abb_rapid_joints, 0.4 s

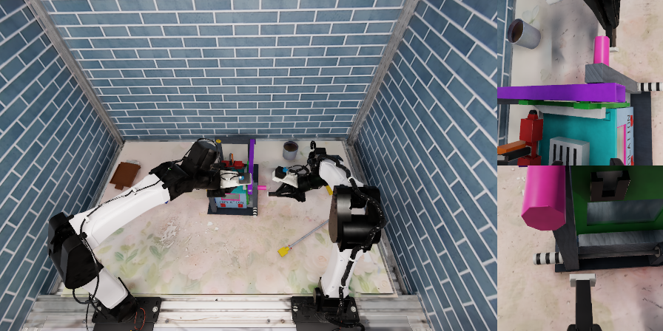R joints -1 109 79 -58 -50 -86, 358 -188 118, 5 77 -64, 100 -8 -2, 9. L joints -43 96 88 -38 6 54, 331 -25 232, 43 -55 -72, -86 -1 -51, 31. Camera -120 -86 875, 63 1 -78, 0 -100 -2
T_ROB_R: MoveAbsJ [-1.2,108.6,78.9,-58.3,-50.1,-86.3], vmax, fine, tool0;
T_ROB_R: g_MoveTo 9.2;
T_ROB_L: MoveAbsJ [-43.0,96.4,88.0,-37.6,6.2,53.9], vmax, fine, tool0;
T_ROB_L: g_MoveTo 30.7;

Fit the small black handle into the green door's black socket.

T_ROB_R: MoveAbsJ [-0.6,113.8,88.0,-62.5,-58.9,-87.9], vmax, fine, tool0;
T_ROB_R: g_MoveTo 0.0;
T_ROB_L: g_MoveTo 31.3;
